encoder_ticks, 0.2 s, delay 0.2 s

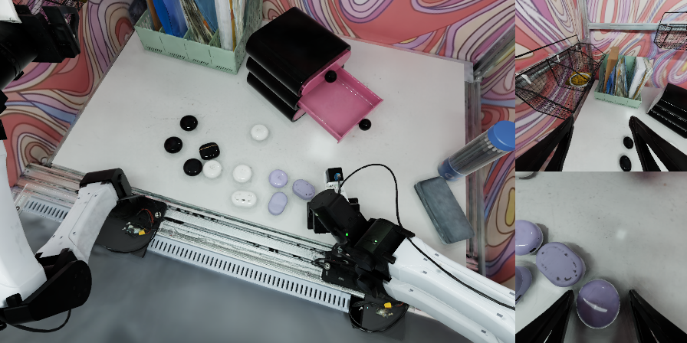R joints 62 43 10 -28 24 34, 142 -180 15, 56 21 -80, 36 -93 1, 70. L joints 26 35 68 -50 11 3, 198 362 387, 93 23 -27, 24 -97 0, 71. Camera -96 -66 696, 38 10 -92, 28 -96 0
2749,2538,2165,1727,2317,2430,70,2343,2447,2826,1482,2178,2084,71

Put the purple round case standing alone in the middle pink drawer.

2749,2538,2167,1736,2300,2412,38,2343,2447,2826,1482,2178,2084,72
